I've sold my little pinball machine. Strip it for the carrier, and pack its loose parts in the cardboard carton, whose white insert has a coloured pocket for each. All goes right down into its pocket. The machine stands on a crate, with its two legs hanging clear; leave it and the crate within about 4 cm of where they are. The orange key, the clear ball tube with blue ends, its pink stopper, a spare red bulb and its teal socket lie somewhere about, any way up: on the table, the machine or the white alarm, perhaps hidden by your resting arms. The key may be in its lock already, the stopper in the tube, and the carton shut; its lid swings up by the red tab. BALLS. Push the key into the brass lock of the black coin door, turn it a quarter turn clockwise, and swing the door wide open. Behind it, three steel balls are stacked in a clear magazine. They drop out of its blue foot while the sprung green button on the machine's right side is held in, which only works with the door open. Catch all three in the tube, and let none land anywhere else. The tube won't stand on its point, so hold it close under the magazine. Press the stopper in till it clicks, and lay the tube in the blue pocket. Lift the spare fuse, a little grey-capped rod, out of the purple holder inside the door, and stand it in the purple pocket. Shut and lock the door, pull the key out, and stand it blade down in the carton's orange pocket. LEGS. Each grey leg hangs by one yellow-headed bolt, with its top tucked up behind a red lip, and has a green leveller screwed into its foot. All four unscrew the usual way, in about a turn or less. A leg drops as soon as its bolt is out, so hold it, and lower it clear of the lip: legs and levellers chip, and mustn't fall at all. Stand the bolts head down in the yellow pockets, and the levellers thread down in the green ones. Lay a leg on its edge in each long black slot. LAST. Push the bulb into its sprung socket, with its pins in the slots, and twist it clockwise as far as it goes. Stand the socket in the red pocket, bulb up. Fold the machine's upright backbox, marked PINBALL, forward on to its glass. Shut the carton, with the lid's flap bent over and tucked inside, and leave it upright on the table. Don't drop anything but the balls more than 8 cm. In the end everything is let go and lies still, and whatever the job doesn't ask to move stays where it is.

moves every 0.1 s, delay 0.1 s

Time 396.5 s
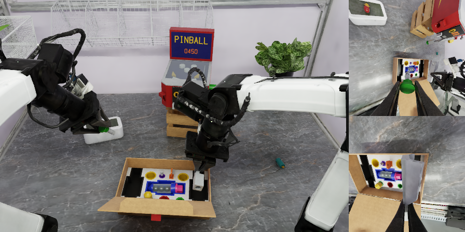C536 R516646384485599509598515489008 L458622398545582535587451502028

R499507492496499498493 L487517491493523518490
R500505494497500499493 L487517491493522518490
R501504496 L487516491493522518490
R501502497 L487516492493522518490
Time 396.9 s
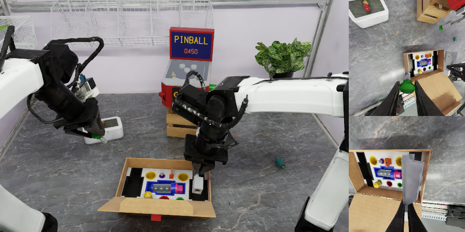C536 R515648383486599507598514489008 L453628397533591523594470484028

L486516492493521518490
L487515493493520517490
L489513493493518514490
L492511494494515512490
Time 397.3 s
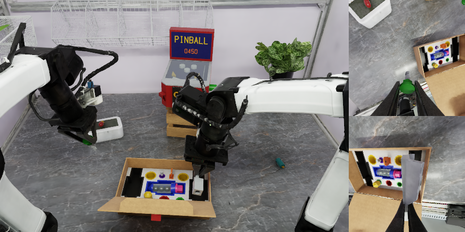C536 R515648382486599506598514489008 L446633397516598515593490466028

L497507494494511507490
L499506494494509505490
L500507494493508504490
L500507494493508505490
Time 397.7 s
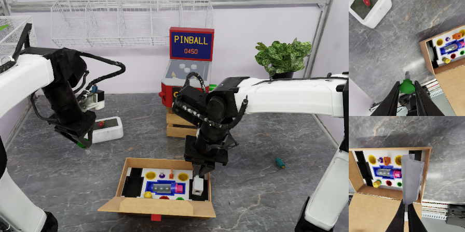C536 R515648382486599506598514489008 L443635396508599514591498458028

L500508494493509505490
L499508494493509505490
L501506494494506503490
L504505494494504501490
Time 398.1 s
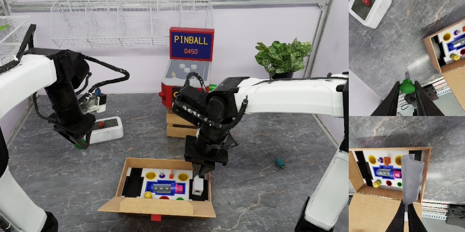C536 R515648382486599506598514489008 L440636397501599513587505452028

L506505493493503499490
L507505493493502498490
L507504493493501497490
L507504493493501497490
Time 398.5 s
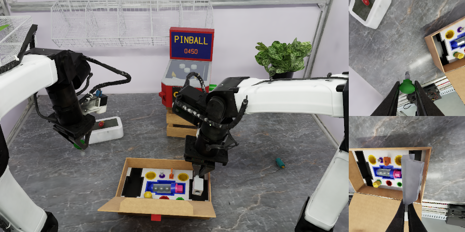C536 R515648382486599506598514489008 L440637397499599513586507450028

L507503494494500497490
L507500495496500497490
L506498497498500497490
L503498498
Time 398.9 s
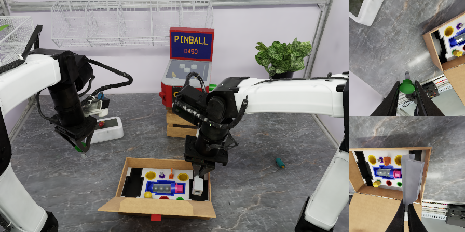C536 R515648382486599506598514489008 L441637395501600508586503448028

hold
hold
hold
hold
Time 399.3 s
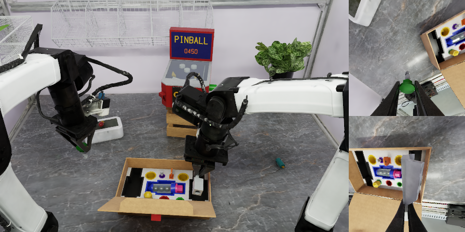C536 R515648382486599506598514489008 L442637395502600507586502448028

hold
R501502503500500499493
R503503505
R503502505
R503502506500500499493
R503503506500500498493
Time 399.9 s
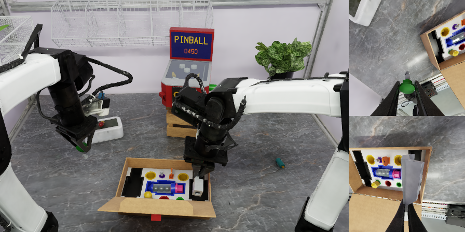C536 R515649382487599506599513489008 L442637395502600507586502449028

R503502506
R502500506
R502501506500500499493
R501503506500500499493
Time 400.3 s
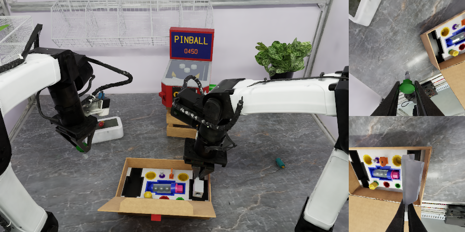C536 R516650382489599504599511489008 L442637395502600507586502449028

R501504506499500498493
R501504505
R501505506499500498493
R500503505
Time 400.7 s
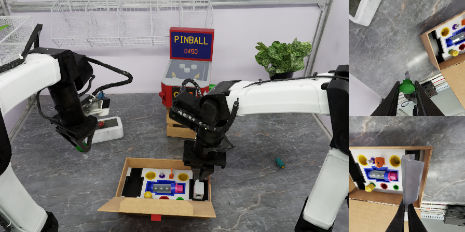C536 R516653382492600503599509489008 L442637395502600507586502449028

R500504505499501498493
R500504505499501498493
R500503506
R499504505499501499493
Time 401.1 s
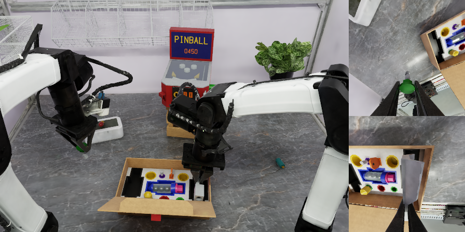C536 R516655382495600501599505489008 L442637395502600507586502449028

R499504505499500499493
R499503505
R498503504499500499493
R497503503499500499493
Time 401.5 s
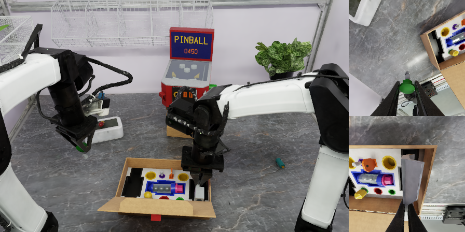C536 R516658382498600499599502489008 L442637395502600507586502449028

R497503502498499499493
R497504502498499499493
R497504502498500499493
R497502502
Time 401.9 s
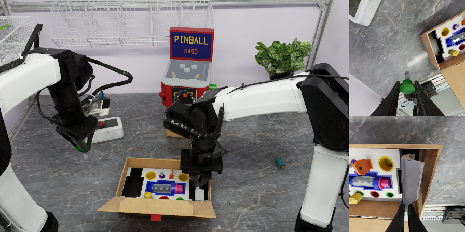C536 R517660382501600498599499489008 L442637395502600507586502449028

R498502504498500499493
R499502505498501499493
R498501505
R499502503
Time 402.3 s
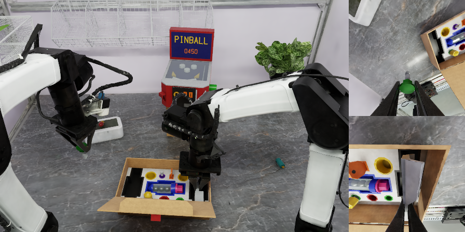C536 R516662383503600496599497490008 L442637395502600507586502449028

R499501504498501500493
R499502505498501499493
R499503506
R499501506
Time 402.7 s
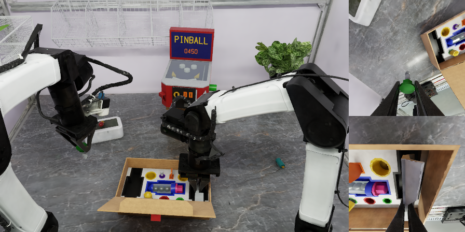C536 R517664383505600495599494489008 L442637395502600507586502449028

R500498505
R499496505
R499496505
R499496505
R499496505
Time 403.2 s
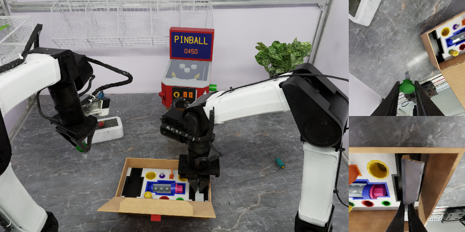C536 R517665383506600494599494489008 L442637395502600507586502449028

R499497503
R499498501
hold
hold
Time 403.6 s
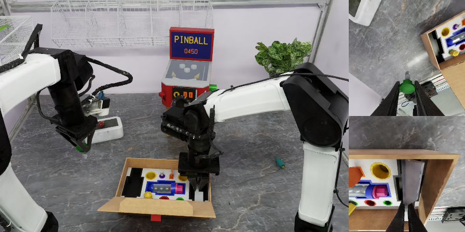C536 R516664384505600494599495489008 L442637395502600507586502449028

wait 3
R500502499500500499493
R499505498499500498493
R499507498
R499509498498500497493
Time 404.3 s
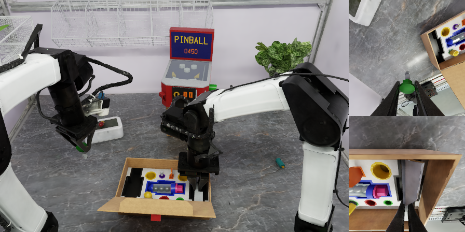C536 R516665384505600493599494489008 L442637395502600507586502449028

R499509498
R499509498
R499508498
R499509498
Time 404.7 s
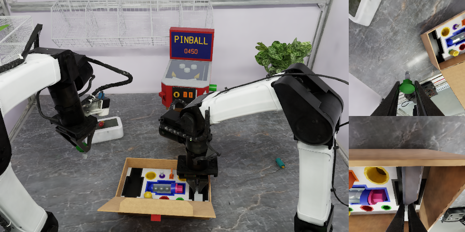C536 R516667384507599492599492489008 L442637395502600507586502449028

R499512497
R500513497
R500511497
R500509497
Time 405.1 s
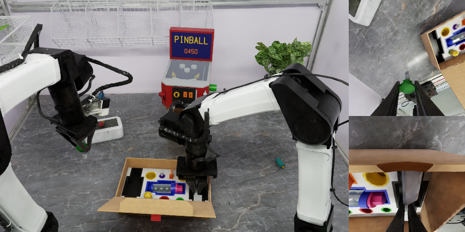C536 R516668384507599491599492489008 L442637395502600507586502449028

R500507497
R501507498
R501507498
R500500500
R500500500
R500499500
hold
R499501500502500500493
R498502499504500500493
R499503499506500500493
R499504499508500500493
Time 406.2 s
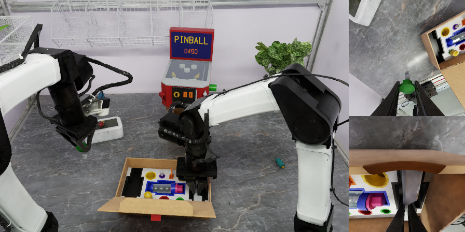C536 R516669384508599493599491489008 L442637395502600507586502449028

R499504499508500501493
R499505499508501500493
R499504499506501500493
R499503499504501500493
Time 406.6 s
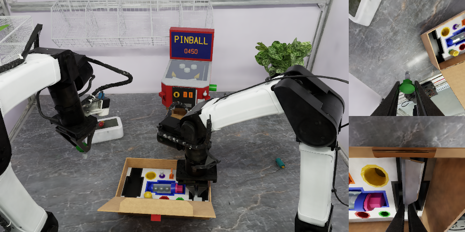C536 R516669384509600500599491489008 L442637395502600507586502449028

R500503499502500501514
R500503499502500501510
R500502499501500501508
hold
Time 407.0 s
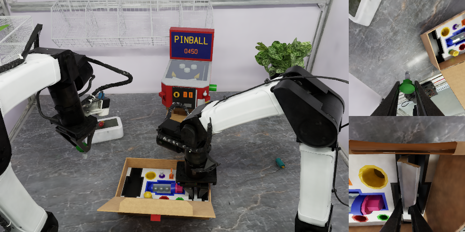C536 R516671384508600502599492489018 L442637395502600507586502449028

R499498499
R499498499
R499482499
R500465499
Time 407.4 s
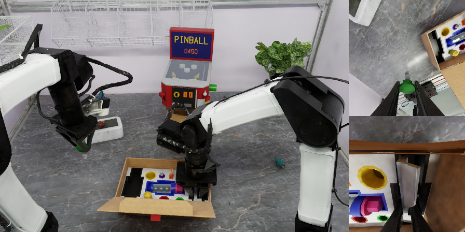C536 R516671384508600502599492489018 L442637395502600507586502449028

R500450499
R501441499
R493452495499503499500
R486464490497506497500
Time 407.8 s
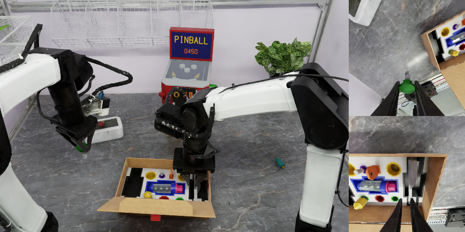C536 R513658385503600505599497488018 L442637395502600507586502449028

R475482488496509496509
R469498488495511495509
R471508490494512495506
R470508490494512496508
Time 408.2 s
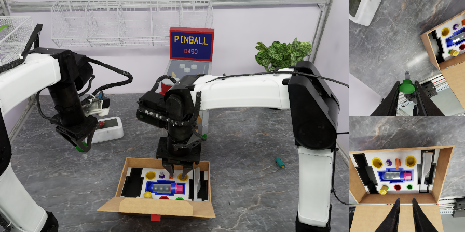C536 R500651383503600503598498481026 L442637395502600507586502449028

R470504492495512497508
R470502492496511498500
R479504492496509498500
R487509493496508497500
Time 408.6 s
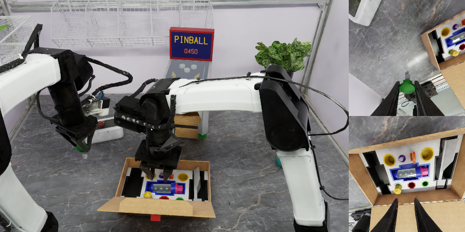C536 R490652381502600502596499472033 L442637395502600507586502449028

R492512494496506496500
R493513496496505497500
R494513495496503497500
R494510496497503498500
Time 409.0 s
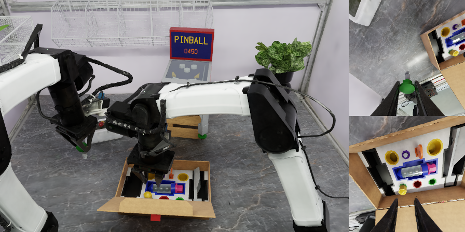C536 R487655380503600500594497467033 L442637395502600507586502449028

R492509497498502498500
R491509497498502499500
R491510497
R494509498498501499500
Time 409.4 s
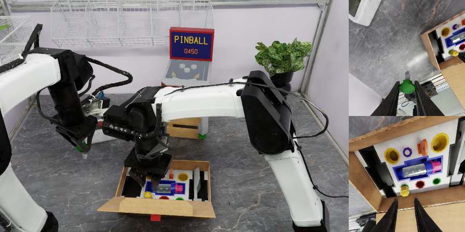C536 R485657380503600500593497464033 L442637395502600507586502449028

R495507498
R497505498
R498504498
R498504498498500498500
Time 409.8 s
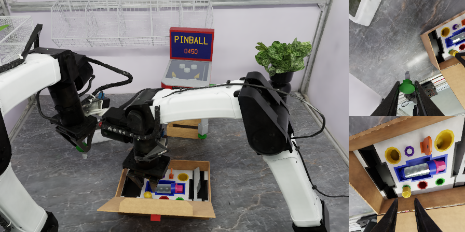C536 R484658380503600500593497464033 L442637395502600507586502449028

R499504498497500498500
R500504498498500498500
R503502497498500498500
R503500498
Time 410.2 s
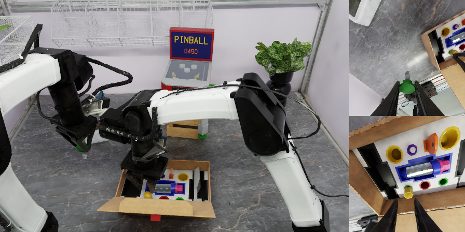C536 R483659380503600499593497464033 L442637395502600507586502449028

R502500499
hold
hold
hold
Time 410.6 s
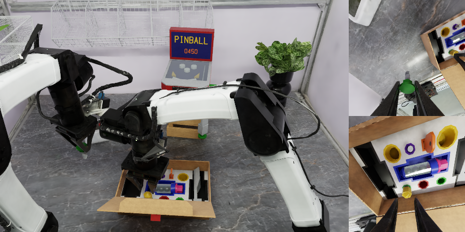C536 R484659379504600498593495464033 L442637395502600507586502449028

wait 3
R501501502500507500500
R501502504500514500500
R502503504499519500500
R502505504499521501500
R501507503499517501500
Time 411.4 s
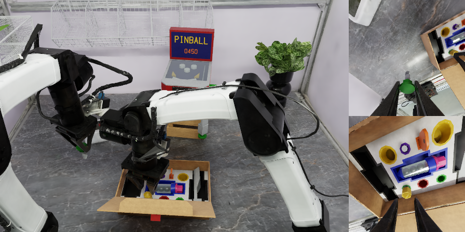C536 R484659379504600497589495454033 L442637395502600507586502449028

R501510503500513501500
R502512502500509500500
R503514502500506500500
R502514503500504500500
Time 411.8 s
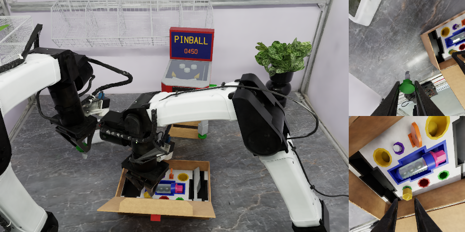C536 R483661379503600496582495443033 L442637395502600507586502449028

R502515503
R502512503
R503509502
R503507502
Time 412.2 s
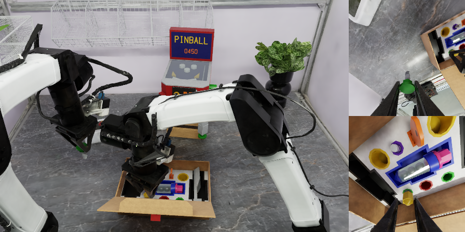C536 R483663379503600496582496442033 L442637395502600507586502449028

R504506502
R504506502
R504506502
R504504502
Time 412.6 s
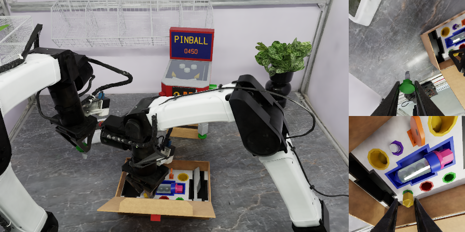C536 R483664379503600496581496442033 L442637395502600507586502449028

R502502502
R501501502
hold
hold
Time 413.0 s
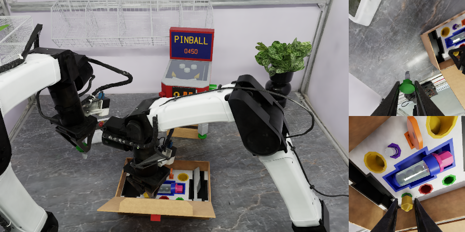C536 R484665379503600496581495442033 L442637395502600507586502449028

hold
hold
R500499500500500500478
R500499500500500500478
R500499500500500500487
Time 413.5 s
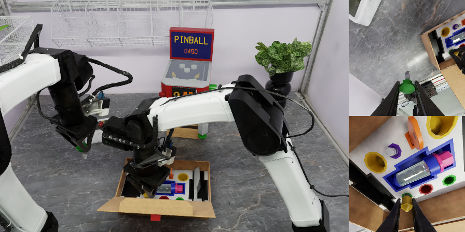C536 R484665379503600496581495441020 L442637395502600507586502449028

R500499500500500500492
R500499500500500500492
R500499500500500500492
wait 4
R501484500
R501469500
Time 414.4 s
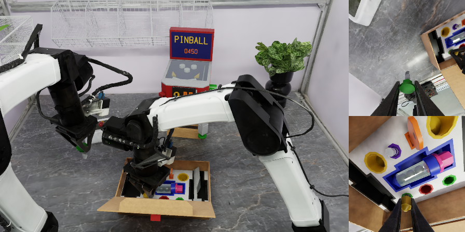C536 R484665379503600496581495441020 L442637395502600507586502449028

R501463499
R501456497
R502453496500499500490
R502455495
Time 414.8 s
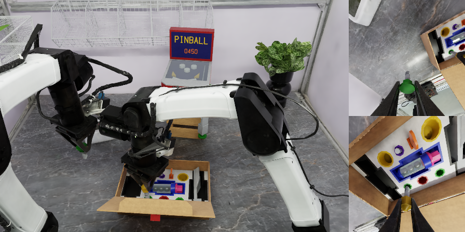C536 R483655380503600496581495441020 L442637395502600507586502449028

R512459499503500504490
R523463503506502508490
R529463507510503515490
R527459513514505522490
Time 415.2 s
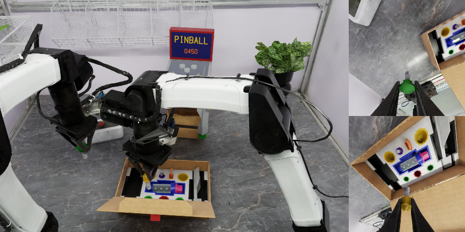C536 R487646379500600497580498441020 L442637395502600507586502449028

R518462517516504524490 L514504495500498500490
R510469518517504523490 L528508490499496500490
R504476518516503521490 L537510487498494501490
R505478517515503520490 L539509488499491500490
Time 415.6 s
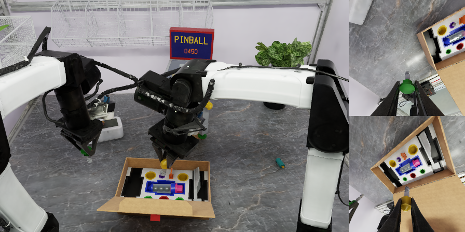C536 R497637381480598509575521437020 L449639391501600504585501447028

R506475517515503521490 L537510490499488501490
R506472517515503521490 L536512490499487501490
R506470516516503521490 L537513490498487502490
R506470515516502521490 L538514490498486502490
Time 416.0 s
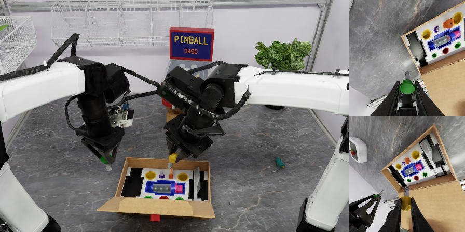C536 R502633384468593517568536436020 L460641387501600504587501452028

R506472514516502520490 L537514491498486502490
R506471514516503520490 L538513491498486502490
R506469514517503520490 L539511492499487501490
R506469514516503520490 L540508493500487501490
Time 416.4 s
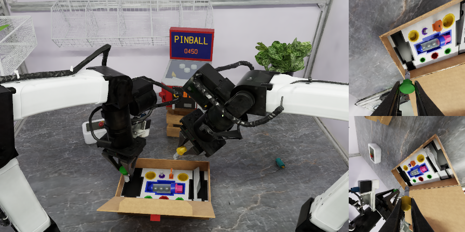C536 R507629386453584528558553438020 L474647381498600499591502459028

R508467514517503521490 L534517495502488498490
R508466513518503522490 L527527495504488496490
R506467510517502520490 L518530496504490496490
R507464510518502523490 L511521499503493498490
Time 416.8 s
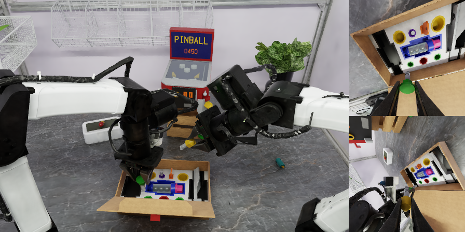C536 R512625387444573538547566442020 L481653378499600500594501466028

R509461510519503525490 L510508505503495497490
R512459509520503527490 L507502507503496498490
R511455507521503528490 L504502505
R510453506521503529490 L501502503
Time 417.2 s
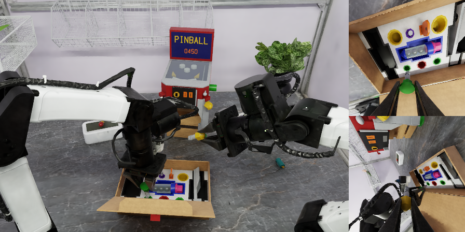C536 R518620389434557549531580449020 L484656378502600502595499470028

R511453505521503529490 L500502502
R512452503521503529490 L500502502
R513450502521503530490 L500502501
R513448499522503530490 L500502501
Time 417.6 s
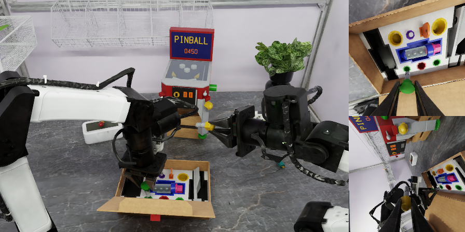C536 R523614391427533560509591460020 L484656378502600502596499472028

R515446497522503531490
R516447494522503531490
R518446493522504531490
R514452493518503525490
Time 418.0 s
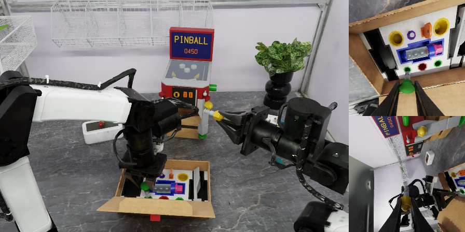C536 R527606391425507566486595474020 L484656379501600502596500472028

R515453493518503524490
R516455492517503523490
R517458490517503522490
R514462491514502518490
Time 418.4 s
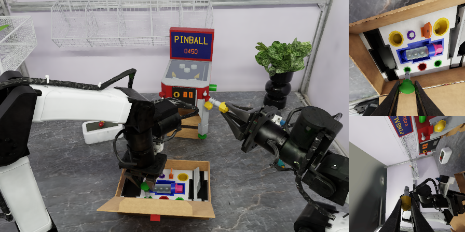C536 R529600390427488568470594484020 L484656379501600502596500472028

R514464491514502517490
R513467491513502516490
R514470491512502516490
R514470490512502516490
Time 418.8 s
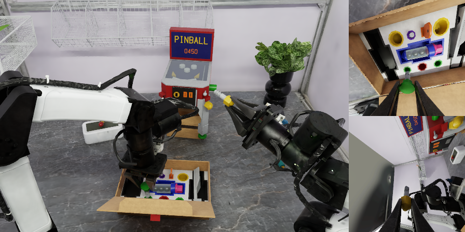C536 R532596390431475568459591492020 L484656379501600502596500472028

R514469489512502516490
R514471489512501515490
R512474490510501513490
R510478491509501510490
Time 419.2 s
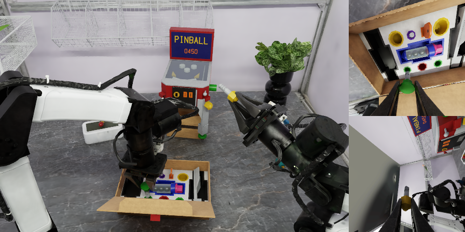C536 R534592389435466568452587497019 L484656379501600502596500472028

R508481492507500508490
R506484493506500506490
R505486493506500506490
R505487493506500505490
